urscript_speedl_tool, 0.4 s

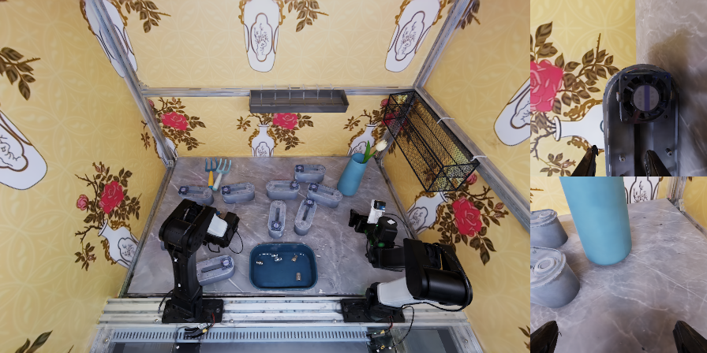R 398 806 473, 7 36 93, 99 12 -12, 92. L -332 831 424, -94 13 33, 12 99 -4, 39. Camera 886, -1 76 64, 100 1 0

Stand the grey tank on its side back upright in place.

speedl(in_tool([0.000, 0.000, 0.000, 0.00, 0.00, 0.00]), a=5) # right
rq_move(0) # right
speedl(in_tool([-0.046, -0.008, 0.060, 0.01, -0.25, -0.03]), a=5) # left
rq_move(149) # left
